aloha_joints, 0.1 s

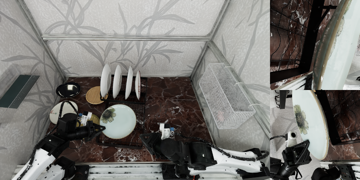R joints 84 34 43 -40 28 108, 101 -89 264, 54 71 -46, -32 -33 -89, 28. L joints -23 39 30 -27 36 -65, 178 120 198, 38 -80 -47, 17 -44 88, 6. Camera -114 -41 887, 63 -2 -78, -1 -100 1
[-0.394, 0.676, 0.529, -0.472, 0.631, -1.143, 0.06, 1.466, 0.591, 0.756, -0.701, 0.482, 1.890, 0.29]

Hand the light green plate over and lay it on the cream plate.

[-0.186, 0.632, 0.631, -0.842, 0.711, -0.986, 0.00, 1.466, 0.599, 0.752, -0.741, 0.504, 1.887, 0.30]
